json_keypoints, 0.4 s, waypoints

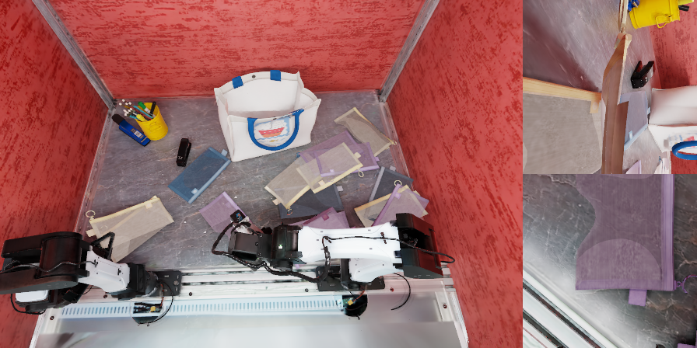R 80 -16 122, 29 30 -91, 64 -77 -5, 50. L 130 414 91, 90 -20 -38, 30 -33 89, 2. Camera -115 -40 934, 47 -1 -88, -3 -100 -1
{"right": {"points": [45.4, -51.7, 231.0, 57.4, 10.8, 123.5, 102.1, -42.7, 120.0]}, "left": {"points": [21.3, 437.6, 136.6, 133.0, 410.0, 101.0, 126.4, 417.2, 81.5]}}

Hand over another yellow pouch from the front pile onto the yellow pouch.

{"right": {"points": [48.5, -56.1, 228.3, 66.5, 2.8, 119.5, 110.5, -51.8, 119.8]}, "left": {"points": [22.8, 434.7, 131.1, 139.0, 407.8, 106.9, 127.8, 421.7, 70.9]}}
